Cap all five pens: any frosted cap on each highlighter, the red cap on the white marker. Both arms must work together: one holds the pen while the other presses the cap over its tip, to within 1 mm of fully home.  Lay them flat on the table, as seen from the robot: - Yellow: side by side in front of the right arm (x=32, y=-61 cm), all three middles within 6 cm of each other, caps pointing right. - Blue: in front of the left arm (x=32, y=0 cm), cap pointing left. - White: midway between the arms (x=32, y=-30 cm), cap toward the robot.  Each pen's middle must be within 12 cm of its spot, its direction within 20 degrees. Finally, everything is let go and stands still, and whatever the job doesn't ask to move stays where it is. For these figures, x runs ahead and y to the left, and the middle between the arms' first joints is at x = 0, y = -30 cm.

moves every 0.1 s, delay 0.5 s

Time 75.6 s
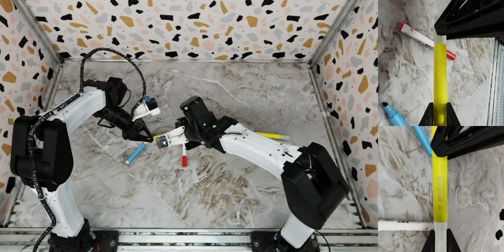C561 R490684341451578538472445579014 L469687335570567477528444422014

R488496495501496503490 L504497499
R497496498501496503490 L503497500499500498522
R505496501501496503490 L502496500499500498522
R511496503501496502490 L496492501500499498518
R527501510 L480492503501497503500
R549504516500505496490 L464499500508489508500
R568506521499507494490 L453504495515481513500
R586507520494510492490 L446515486524471520500
R594507516490512490490 L444524490533464527500
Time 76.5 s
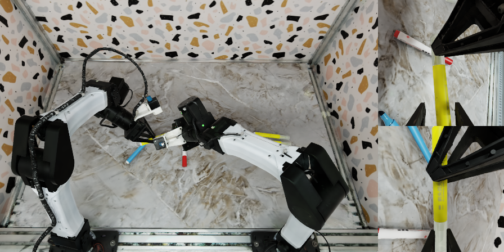C561 R486682339444576534470443577014 L473685335574563477524443421033

R598511507485513489490 L442534497536458534500
R600516499482513488490 L439538507536453538500
R600517494479513488490 L450525523528462530500
R599514493478513489490 L459509533520470521500
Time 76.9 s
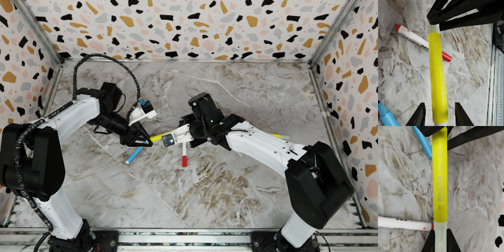C561 R497683345445576535473444578014 L465686329574566490535449422033

R596511493478512490490 L468497538514478514500
R595516490476512490490 L472498529510484511500
R594524484472511491490 L474500520507487510500
R593526479470511492490 L476500517505489509500
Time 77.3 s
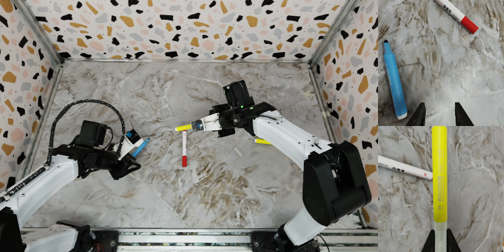C561 R523685351454583531482456588014 L455698315552580529565484426033

R590524477470510494490 L479501512504490508500
R587521475471509495490 L483502509503493507500
R576523472474507496490 L487501506502495506500
R567526469477504497490 L491501503501497505500
